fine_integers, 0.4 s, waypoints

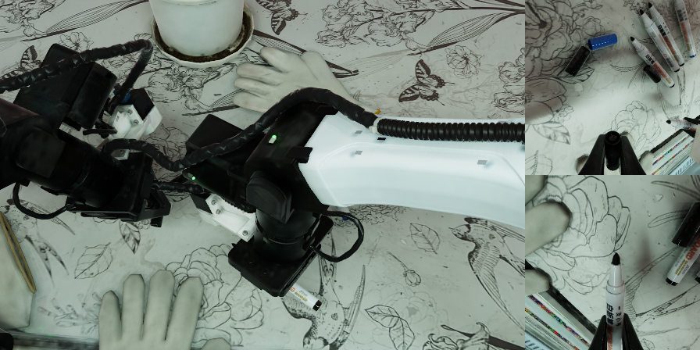R 141 -2 57, -5 4 -100, 83 -55 -6, 12. L 208 146 75, 15 -49 -86, -19 -87 46, 13. Camera -108 -5 703, 51 4 -86, 7 -100 0
14137,-182,5675,-27163,-14589,320,1236,20757,14566,7516,26231,-1961,2610,1327

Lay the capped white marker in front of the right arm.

18782,-4306,7527,-25548,-13070,1887,0,24982,9201,8288,23963,2415,3747,0
